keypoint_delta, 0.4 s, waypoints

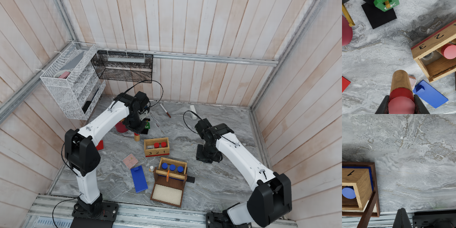R 173 724 318, -1 100 1, 98 1 -22, 0. L -166 704 468, -2 100 9, 88 6 -47, 29. Camera 880, 1 77 64, 100 -2 0

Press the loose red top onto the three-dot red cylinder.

R500500500500501500500501500 L540504490487499478547503503
